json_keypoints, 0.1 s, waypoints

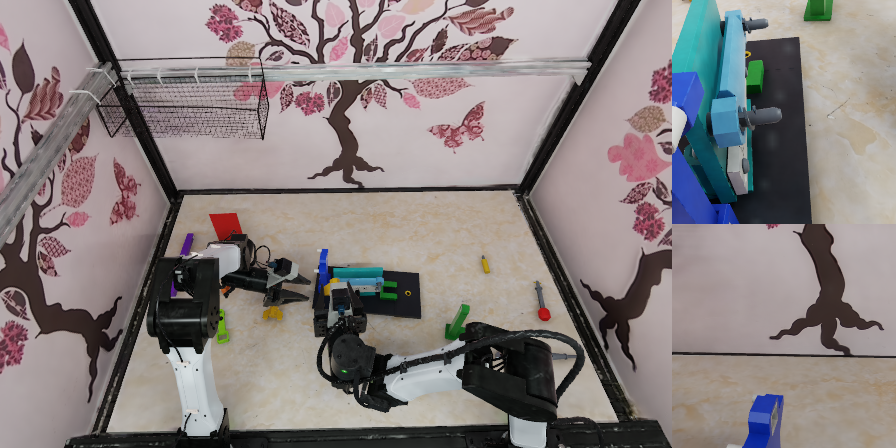R 272 57 196, 100 8 2, 8 -100 -1, 49. L 337 134 86, -7 -94 -33, -99 11 -11, 35. Camera -126 64 894, 64 -1 -77, -3 -100 0
{"right": {"points": [152.3, 47.2, 193.4, 269.0, 91.5, 196.1, 274.7, 22.5, 195.3]}, "left": {"points": [345.0, 246.6, 126.2, 309.6, 136.9, 83.1, 363.7, 130.8, 89.0]}}

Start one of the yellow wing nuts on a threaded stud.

{"right": {"points": [150.7, 47.2, 172.6, 269.8, 67.2, 170.5, 271.2, 40.9, 177.1]}, "left": {"points": [345.9, 246.2, 127.4, 311.9, 136.3, 83.7, 365.7, 130.5, 90.4]}}
